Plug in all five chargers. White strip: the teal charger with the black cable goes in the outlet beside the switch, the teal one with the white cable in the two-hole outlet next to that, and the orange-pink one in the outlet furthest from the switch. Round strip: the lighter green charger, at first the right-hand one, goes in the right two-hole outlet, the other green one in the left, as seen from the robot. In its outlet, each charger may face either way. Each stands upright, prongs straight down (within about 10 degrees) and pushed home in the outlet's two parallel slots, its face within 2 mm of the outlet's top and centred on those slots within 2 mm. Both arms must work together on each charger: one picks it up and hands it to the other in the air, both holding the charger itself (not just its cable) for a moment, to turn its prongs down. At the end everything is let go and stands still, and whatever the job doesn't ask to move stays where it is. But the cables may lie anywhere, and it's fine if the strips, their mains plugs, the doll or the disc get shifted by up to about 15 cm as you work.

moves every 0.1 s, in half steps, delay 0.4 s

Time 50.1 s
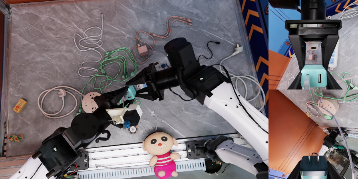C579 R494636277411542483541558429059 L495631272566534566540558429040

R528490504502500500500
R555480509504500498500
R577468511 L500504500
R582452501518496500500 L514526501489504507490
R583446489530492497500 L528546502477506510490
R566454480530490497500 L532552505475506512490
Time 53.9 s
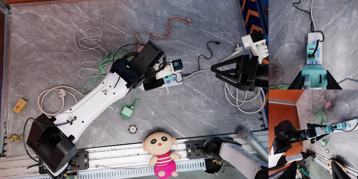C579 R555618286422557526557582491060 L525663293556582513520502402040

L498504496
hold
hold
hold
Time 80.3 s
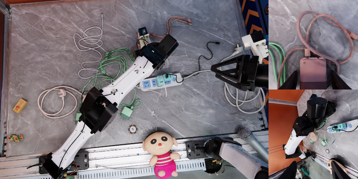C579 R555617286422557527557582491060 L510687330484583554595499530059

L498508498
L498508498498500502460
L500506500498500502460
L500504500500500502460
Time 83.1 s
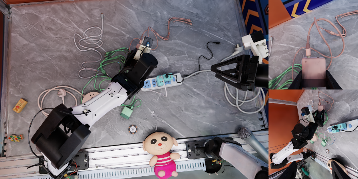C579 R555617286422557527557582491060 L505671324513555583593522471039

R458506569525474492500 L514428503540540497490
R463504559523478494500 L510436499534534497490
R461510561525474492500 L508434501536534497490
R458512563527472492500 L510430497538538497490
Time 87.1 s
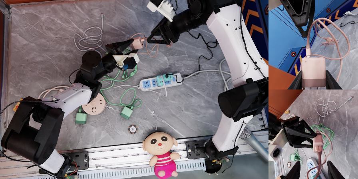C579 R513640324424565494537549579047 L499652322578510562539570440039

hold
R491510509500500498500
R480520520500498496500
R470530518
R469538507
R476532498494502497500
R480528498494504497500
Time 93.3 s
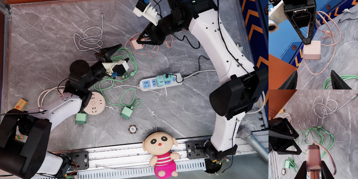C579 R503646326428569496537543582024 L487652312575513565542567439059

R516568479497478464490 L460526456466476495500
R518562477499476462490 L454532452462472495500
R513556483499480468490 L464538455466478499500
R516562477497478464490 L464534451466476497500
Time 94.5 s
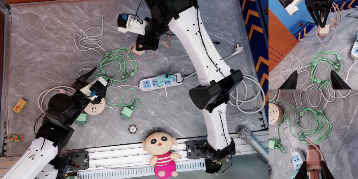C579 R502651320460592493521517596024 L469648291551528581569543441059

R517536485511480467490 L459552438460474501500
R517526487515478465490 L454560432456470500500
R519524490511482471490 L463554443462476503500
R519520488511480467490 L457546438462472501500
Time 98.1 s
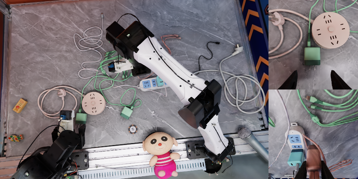C579 R507665304519598504484499599024 L441675247506584554600498491059

R500504496
R502504498
R502504498
R502504498
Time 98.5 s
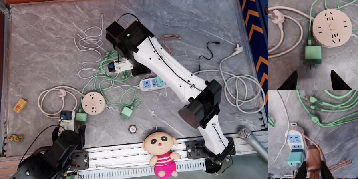C579 R507665304519598504484499599024 L440676247505585553600499491059

R502502498
R502502498
R502502498
R502502496
R502502498
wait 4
R502498496
R497504508502500498490
R495510516
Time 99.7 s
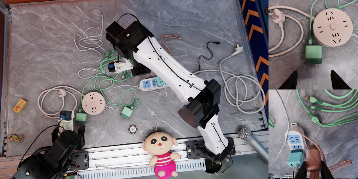C579 R507665304520598504484499599024 L440676247505585553600500492059

R494510518
R501516510
R510516503499500494490
R512516501499500494490
R512516495
R515516489
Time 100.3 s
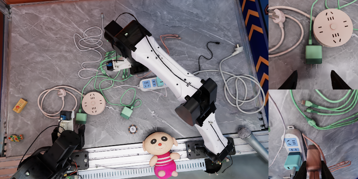C579 R505666306519598505484498599024 L440676247505585553600500492059

R511512487
R502500496
R493484509511500509490
R488476519515500511490
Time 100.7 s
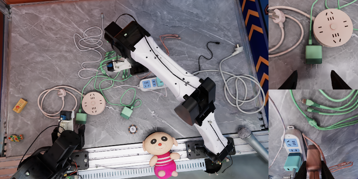C579 R507669305522597502484502599024 L440676247505585553600500492059

R486474519515500513490
R484474519515500513490
R484476519515500513490
R482478521515500511490
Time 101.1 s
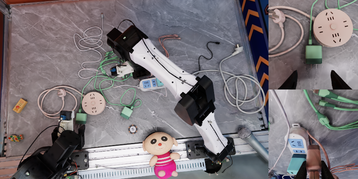C579 R510673302527596497484507599024 L440676247505585553600500492059

R484490519511500509490
R487500515507500507490
R491504511506500504490
R493504507
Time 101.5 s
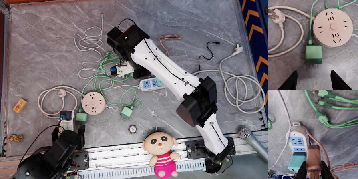C579 R509670302525597499484504599024 L440676247505585553600500492059

R498502502
R500500500
hold
hold
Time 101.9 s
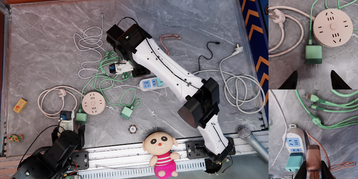C579 R508669304521598503484500599024 L440676247505585553600500492059

hold
R503492488
R504484480
R504484474500500502490
R501486470
R499492468502498504490
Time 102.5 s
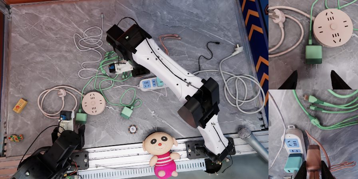C579 R508669305521598504484499599024 L440676247505585553600500492059

R493498469
R492502473501500506490
R490502477501500506490
R490502481501500506490
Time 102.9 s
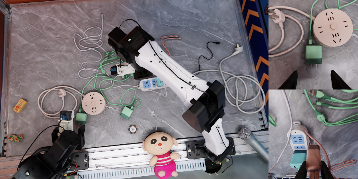C579 R510667300521598504484499599024 L440676247505585553600500492059

R490500481501500506490
R490500481501500506490
R490500479501500506490
R489500485
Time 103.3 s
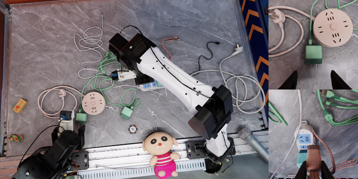C579 R510667297521598505484499599024 L440676247505585553600500492059

R489500489
R490502495
R492502495
R493502493
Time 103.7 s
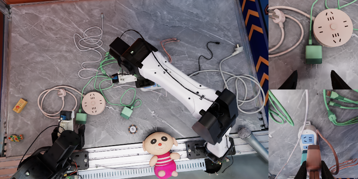C579 R511667294520598506484497599024 L440676247505585553600500492059

R493502493
R493502493
R494500496
R496500498
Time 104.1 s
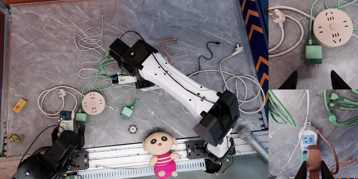C579 R510667294519598507485496599024 L440676247505585553600500492059

hold
hold
hold
R498502498
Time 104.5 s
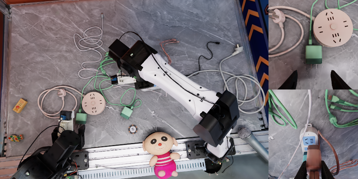C579 R509667293518598506484497599024 L440676247505585553600500492059

R496504496
R496504496
R498504496
R500504498
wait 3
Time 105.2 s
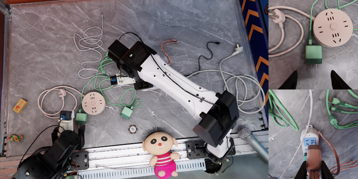C579 R509667293518598506484497599024 L440676247505585553600500492059

hold
R500510498498500496490
R502516498
R502522498497500494490
R502522500497500494490
R502524500497500494490
R502530500495500492490
R504536500493500491490
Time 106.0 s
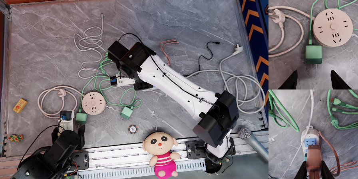C579 R509668292518598506484497599024 L440676247505585553600500492059

R504540500493500489490
R504538500493500489490
R504534500493500491490
R502528500495500492490
R502526500495500492490
R502526500495500492490
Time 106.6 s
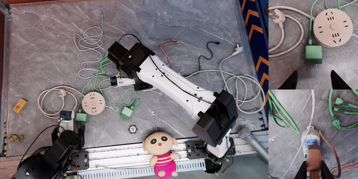C579 R509670292519598505485498599024 L440676247505585553600500492059

R502526500495498494490
R502520500497498494490
R502510500
R502506498
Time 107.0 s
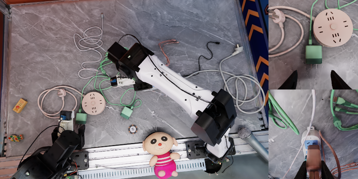C579 R509670292520598504485499599024 L440676247505585553600500492059

R502506498
R502506498
R502504498
R502504498
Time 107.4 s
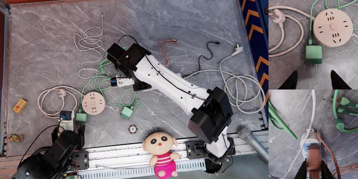C579 R509673292521598503485500599024 L440676247505585553600500492059

R502504498
R502504498
R502504498
R502504498
R502514496496500500490
R502522496
R502526496496500498490
R503532494
R503536494494502497490
R503542492492502497490
R503538492492502497490
R501538492492502499490
R501538492492502499490
R501538492492502499490
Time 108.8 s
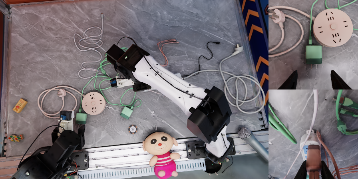C579 R509674292523597503484501599025 L440676247505585553600500492059

R501538492492502499490
R501538492492502499490
R501538492492502499490
R501538492492502499490
R501538492492502499490
R501538492492502499490
R500518498496502500490
R500498502500500500490
R500498502500500500515
R500498502500500500515
R500500502500500500513
R498492502
R496486504
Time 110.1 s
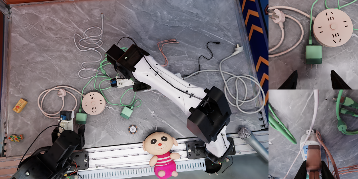C579 R509674292523597503484501599025 L440676247505585553600500492059

R496486506504500504500
R492446505509500509500
R486406505513500513500
R482380504522500526500
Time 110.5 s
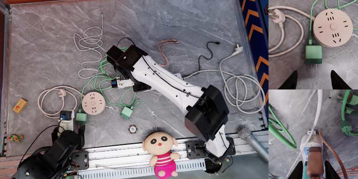C579 R509676292525597501484503599038 L440676247505585553600500492059

R484368501531500537500
R488368495537502541500
R486380499540502544500
R482424504529502533500
R483460511518504522500
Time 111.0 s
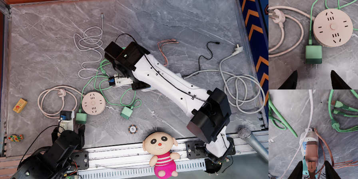C579 R507667293519598507483497599038 L440676247505585553600500492059

R485484513511504513500
R489492511507504509500
R491492507507504509500
R493490507505504508500
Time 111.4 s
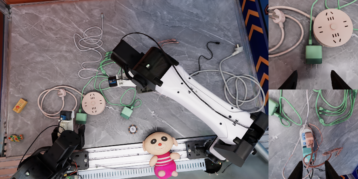C579 R507651291502598521484480597038 L440676247505585553600500492059

R496490506505504506500
R496486504505502506500
R498486502504502504500
R500488500
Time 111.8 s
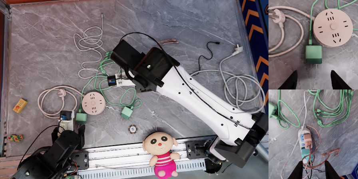C579 R506651292500597522485478596038 L440676247505585553600500492059

R502494500
hold
hold
L501520510
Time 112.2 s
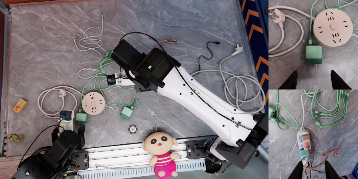C579 R505650292498597524487476596038 L440676247505585553600500492059

L500534518
L502546520
L503534514
L509526517498506498500
L509522517
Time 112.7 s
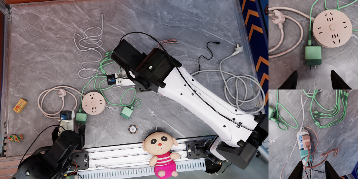C579 R505650292498597524487476596038 L440676247505584554600499492059

L507526515
L507524511
L507520511
L505520512
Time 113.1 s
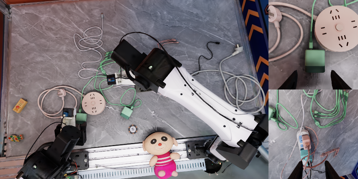C579 R505650292498597524487476596038 L440682250504584554600499494059

L505522510
L503520508
L503514506
L504508504
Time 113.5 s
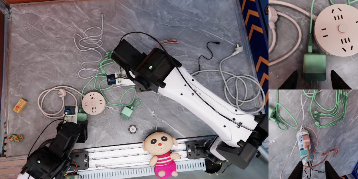C579 R505650292498597524487476596038 L440685252505585553600499492059

L502506500
L500508498
L498510496
L498510496
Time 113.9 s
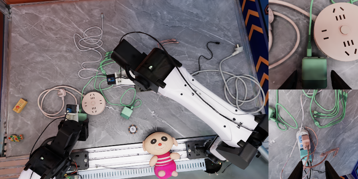C579 R505650292498597524487475596038 L440687253505584553600499492059

L498508496
L500504496
hold
hold
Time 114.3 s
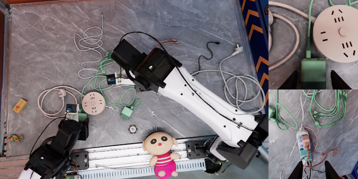C579 R505650292498597524487475596038 L441687254506584554600499492059

hold
L500500500500500502460
L500500500500500502460
L500500500500500502460
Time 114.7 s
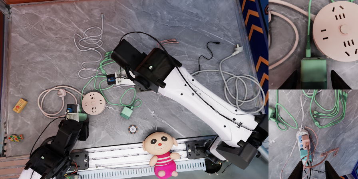C579 R505650292498597524487475596038 L441687253506585553600499491059

L498500500500498500461
L498500500500498500461
L498500500500498500461
R494496501494508503500 L500470502
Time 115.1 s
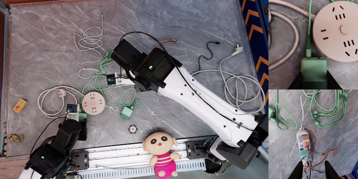C579 R505650292498597524487475596038 L441687253506585553600499491039

R490490505487516509500 L501442506
R483492507481522510500 L505416510
R482508504471530512500 L510408525513506509490
R482520502461536511500 L510420529520510520490
R480520498457540512500 L509436535526514530490
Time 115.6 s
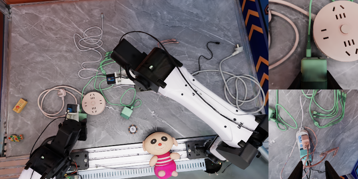C579 R505648292497597525488475596038 L440687253505585552600500491039

R478514496457542514500 L506438547529514535490
R477512492456542518500 L509434561535514537490
R475514490458542522500 L514428571541516534490
R475516492458540524500 L519428580545518532490
